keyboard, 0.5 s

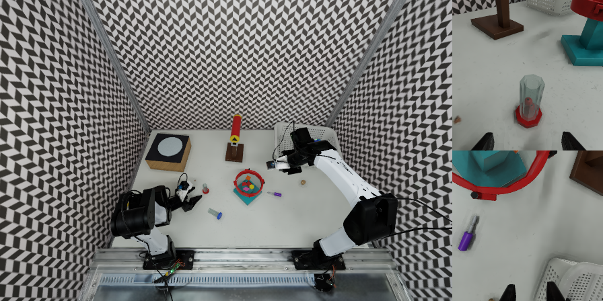R 245 708 464, -29 91 31, -20 -37 91, 27. L -149 838 397, 74 32 59, 63 -6 -77, 59. Camera 881, 0 79 62, 100 0 0

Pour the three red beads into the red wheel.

-
